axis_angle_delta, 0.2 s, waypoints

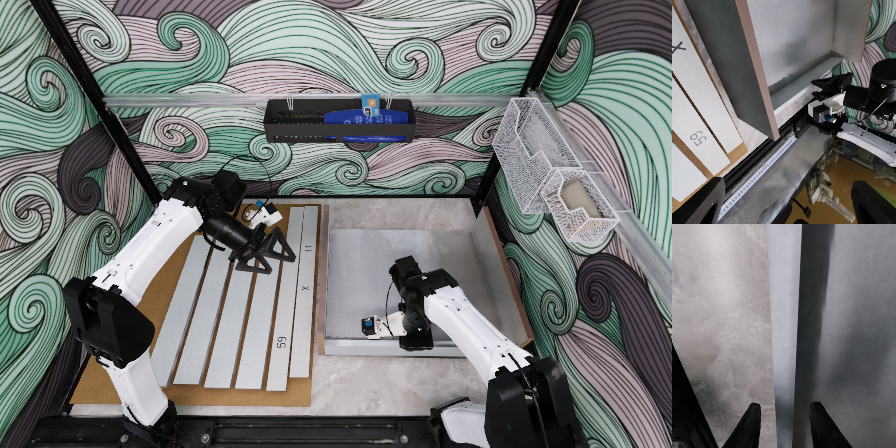R 190 -238 99, 1 0 -100, 100 -1 1, 35. L 294 59 265, -19 -72 -67, -18 -64 74, 92. Camera -127 -75 895, 65 1 -76, 0 -100 -1

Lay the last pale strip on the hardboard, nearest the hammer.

right position: 0.0 0.0 0.4; rotation: 0.12 -0.99 0.00 0.3; gripper: 3.6
left position: 0.0 0.0 0.0; gripper: 9.2
